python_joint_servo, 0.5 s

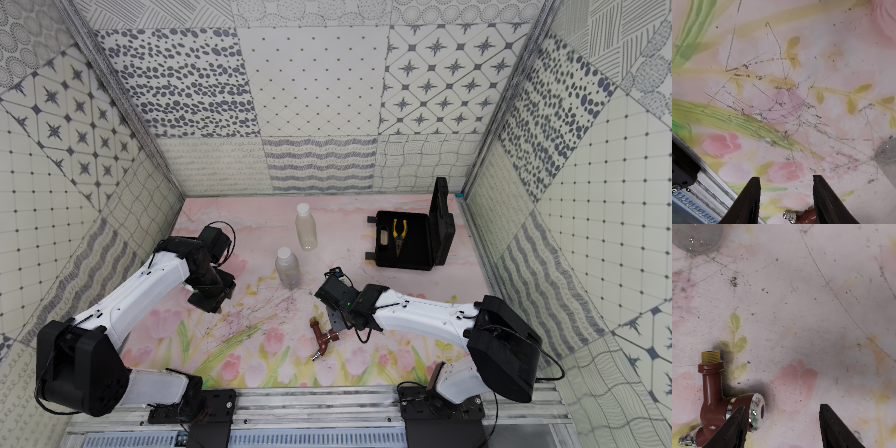R joints 56 82 49 -36 16 33, 209 -74 87, 41 14 -90, 34 -94 0, 49. L joints -16 79 61 -71 -1 -79, 220 249 131, 0 -1 -100, 90 -43 1, 36. Camera -129 -58 879, 63 0 -77, -1 -100 -1
right.servo_j([0.971, 1.427, 0.851, -0.624, 0.276, 0.579])
right.gripper.move(0.049)
left.servo_j([-0.273, 1.372, 1.065, -1.237, -0.013, -1.387])
left.gripper.move(0.036)

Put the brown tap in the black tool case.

right.servo_j([1.149, 1.635, 1.059, -0.797, 0.333, 0.731])
left.servo_j([-0.273, 1.370, 1.065, -1.237, -0.013, -1.387])
left.gripper.move(0.037)
